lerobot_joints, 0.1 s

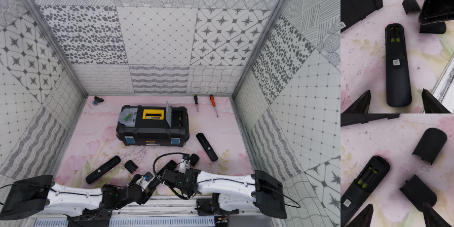R joints 71 70 37 -47 27 79, 138 -134 73, 47 0 -88, -16 -98 -9, 69. L joints -83 71 17 10 -26 -18, 106 30 52, 49 -58 -65, -78 -62 -3, 69. Camera -86 -51 896, 60 -4 -80, -3 -100 2
{"right_j1.pos": 70.8, "right_j2.pos": 69.7, "right_j3.pos": 37.4, "right_j4.pos": -47.3, "right_j5.pos": 27.2, "right_j6.pos": 78.9, "right_grip.pos": 75, "left_j1.pos": -83.0, "left_j2.pos": 71.3, "left_j3.pos": 16.8, "left_j4.pos": 10.5, "left_j5.pos": -25.7, "left_j6.pos": -18.1, "left_grip.pos": 75}

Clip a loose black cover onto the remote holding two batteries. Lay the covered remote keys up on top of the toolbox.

{"right_j1.pos": 65.8, "right_j2.pos": 59.3, "right_j3.pos": 31.3, "right_j4.pos": -43.0, "right_j5.pos": 24.3, "right_j6.pos": 58.2, "right_grip.pos": 76, "left_j1.pos": -84.4, "left_j2.pos": 76.0, "left_j3.pos": 15.1, "left_j4.pos": 20.6, "left_j5.pos": -29.6, "left_j6.pos": -20.2, "left_grip.pos": 75}
